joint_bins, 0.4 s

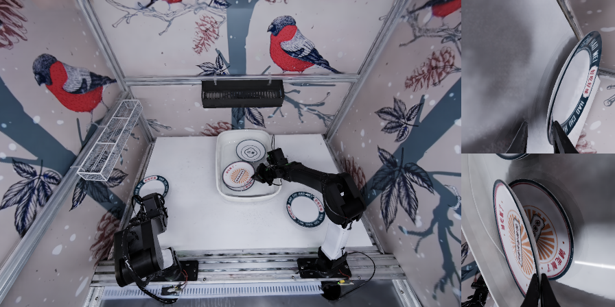R joints 23 108 70 -16 -26 56, 392 -53 77, 29 61 -73, -31 -67 -68, 4. L joints 22 76 14 19 -5 -97, 274 429 21, 63 37 -69, 60 34 73, 26. Camera -128 69 889, 64 -1 -77, -2 -100 -1

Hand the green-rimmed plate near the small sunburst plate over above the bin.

129 137 124 138 128 128 71 126 138 131 131 126 127 70
